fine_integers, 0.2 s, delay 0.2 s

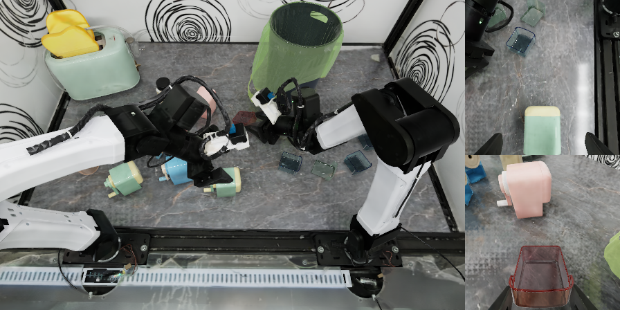R 359 -61 42, 47 76 -46, 84 -54 -4, 54. L 162 16 144, 6 -65 -76, -99 -10 1, 77. Camera -129 -1 703, 49 0 -87, 1 -100 0
35897,-6141,4158,-20404,-10823,-12133,5404,16222,1647,14360,19135,-17220,6924,7738

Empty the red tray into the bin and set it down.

35397,-5860,2569,-20112,-10984,-12537,5044,16234,1654,14355,19137,-17212,6947,7768
